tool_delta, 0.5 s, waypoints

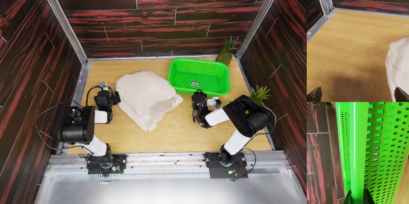R 248 787 549, 22 26 94, -4 97 -26, 11. L -298 809 556, -21 45 87, 97 -1 24, 90. Camera 884, -2 85 52, 100 3 0

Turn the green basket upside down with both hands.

R496465494501498499489 L500500500
